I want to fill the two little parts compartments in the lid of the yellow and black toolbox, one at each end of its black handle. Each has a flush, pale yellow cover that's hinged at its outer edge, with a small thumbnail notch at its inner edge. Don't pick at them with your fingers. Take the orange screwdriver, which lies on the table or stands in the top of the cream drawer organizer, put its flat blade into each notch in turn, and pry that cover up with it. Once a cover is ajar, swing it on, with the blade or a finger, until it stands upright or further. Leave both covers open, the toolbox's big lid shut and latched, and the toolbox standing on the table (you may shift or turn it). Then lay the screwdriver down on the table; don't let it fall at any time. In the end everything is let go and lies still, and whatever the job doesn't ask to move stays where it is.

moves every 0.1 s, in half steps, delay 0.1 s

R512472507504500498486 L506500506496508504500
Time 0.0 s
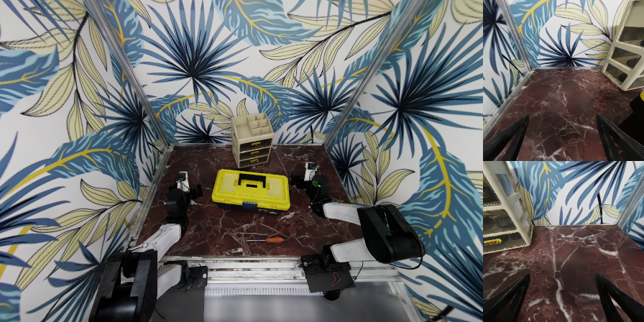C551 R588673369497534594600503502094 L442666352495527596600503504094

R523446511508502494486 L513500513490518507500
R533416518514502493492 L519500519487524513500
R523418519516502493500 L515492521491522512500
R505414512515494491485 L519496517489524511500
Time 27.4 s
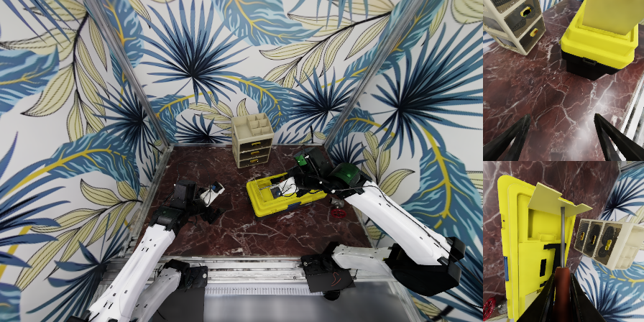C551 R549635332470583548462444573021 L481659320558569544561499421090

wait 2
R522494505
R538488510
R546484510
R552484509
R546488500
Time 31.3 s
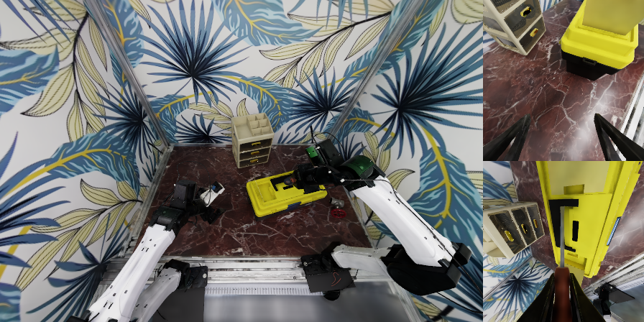C551 R556632331470587539519546413021 L481659320558569544561499421090

R522508497499506490490
R518506499500504492490
R512502501
R506500500
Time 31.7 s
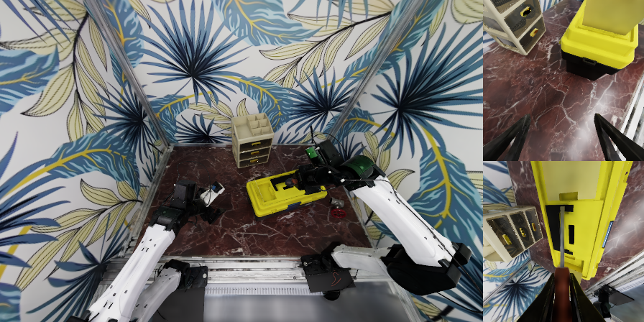C551 R558633331474588539518544412021 L481659320558569544561499421090

hold
hold
hold
hold
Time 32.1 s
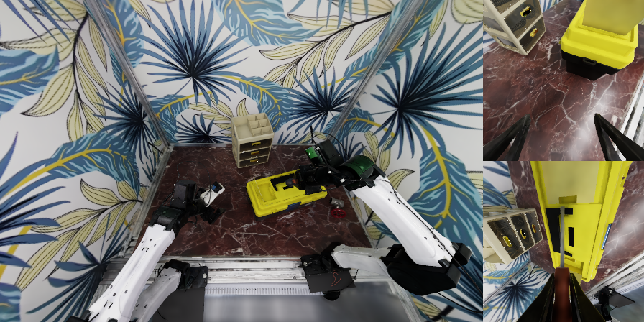C551 R559633331475589539518544412021 L481659320558569544561499421090

R500502500
R500504500
R500508500
R500512500
R500518502
R498520504500496502490
R498520506
R498518506
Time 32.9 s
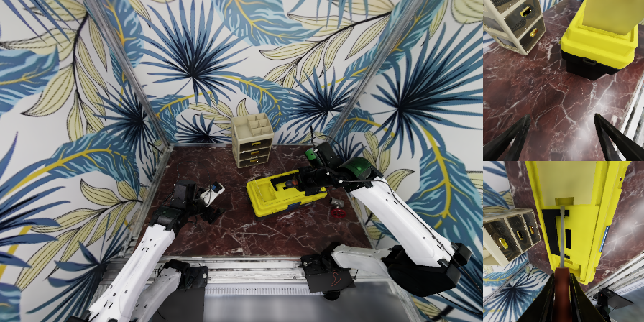C551 R559636331476589538519543412021 L481659320558569544561499421090

R496516504502496504490
R496514502504496504490
R496512502504496504490
R496512502502498506490
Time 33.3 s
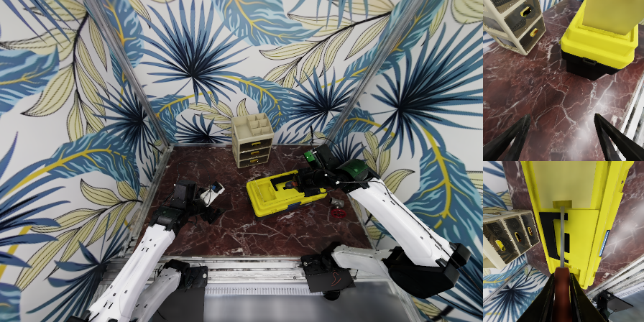C551 R560639331477590538520543412021 L481659320558569544561499421090

R496510504502498506490
R498510504
R498510504
R500508504
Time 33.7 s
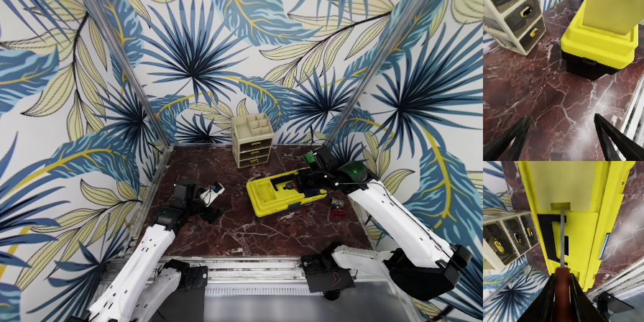C551 R561640331477589538519543412021 L481659320558569544561499421090

R500508504
R500508502
R500506502
R500506502
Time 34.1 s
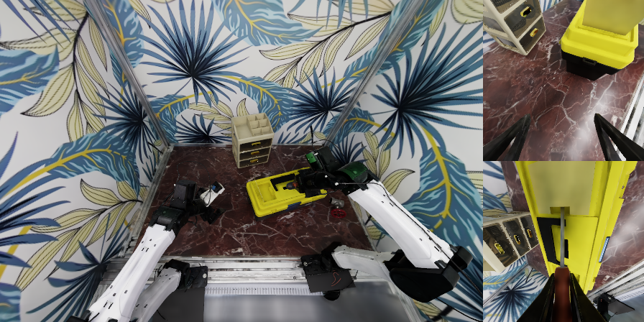C551 R562641332477589539519543412021 L481659320558569544561499421090

R500506502
R502506502
R504504502
R506504502
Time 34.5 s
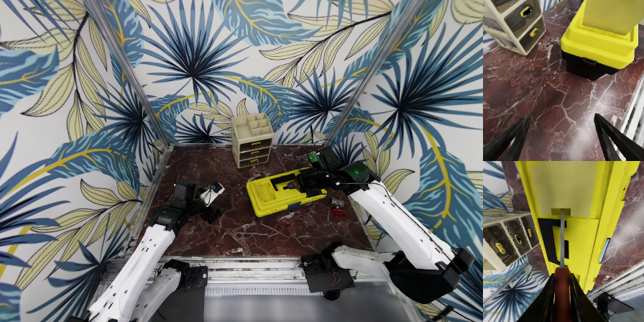C551 R562641332475589539519544412021 L481659320558569544561499421090

R506504502502498500490
R506506502502498496490
R504506500504500492490
R504506500507500490490
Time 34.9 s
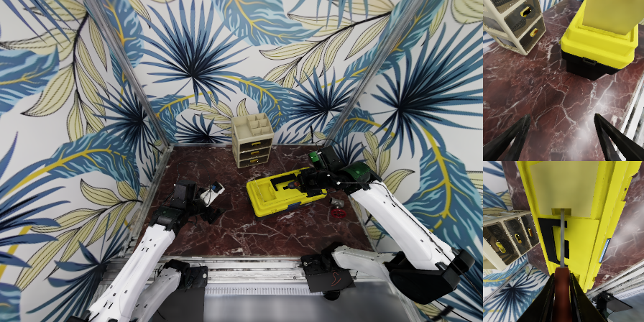C551 R563641332474589539520544412021 L481659320558569544561499421090

R504506500511502487490
R504506498515502483490
R504504500517504483490
R506502502517506483490
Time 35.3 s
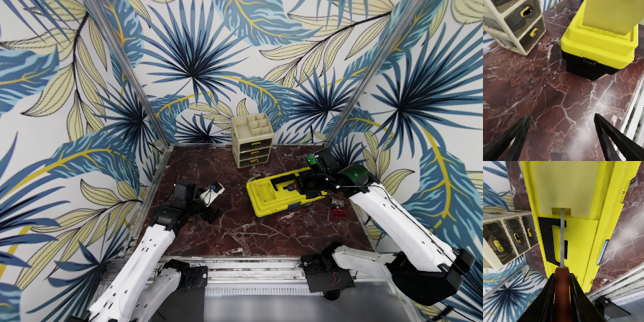C551 R562641331478589540523545414021 L481659320558569544561499421090

R508498508517506483490
R511494511519508483490
R519484513517508485490
R525474515517508489490
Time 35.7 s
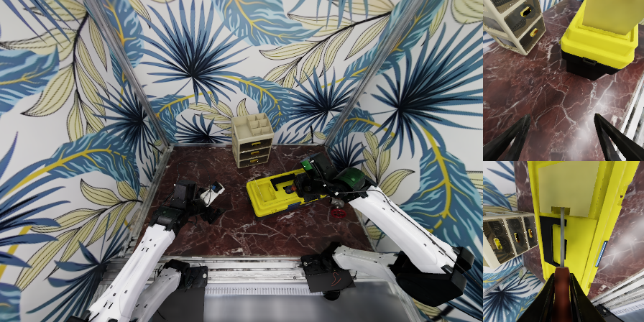C551 R561642330484588545528547417021 L481659320558569544561499421090

R535464518513508491490
R541454518510506495490
R549456521508504494490
R547468516506500494490
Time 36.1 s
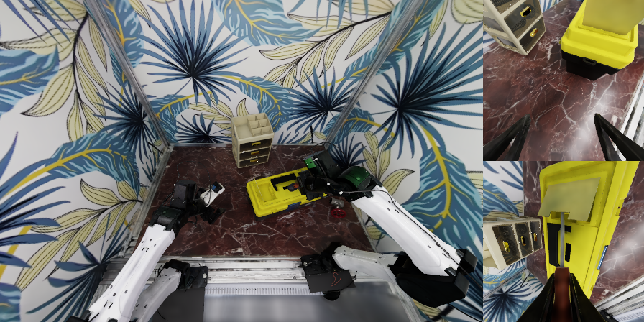C551 R565637332488586549527551418021 L481659320558569544561499421090

R536482510502498496490
R528488505
R524490503
R522492503
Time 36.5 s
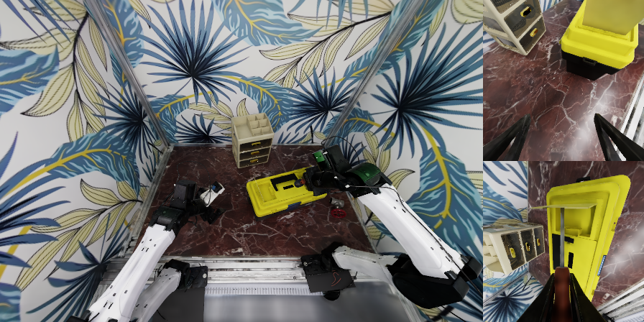C551 R571635334490586550527551418021 L481659320558569544561499421090

R520492503
R514494503
R514496503
R516498503
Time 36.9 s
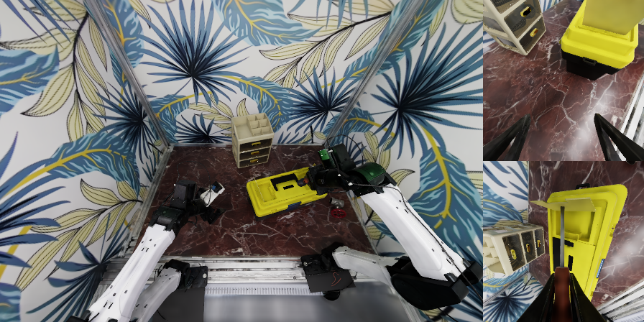C551 R573635334490586550527551418021 L481659320558569544561499421090

R516498503
R512498503
R504500502
hold
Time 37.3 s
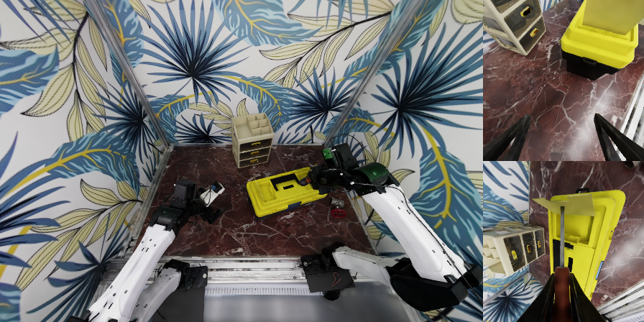C551 R575635335489586550528551419021 L481659320558569544561499421090

hold
hold
R488494497
R474486493
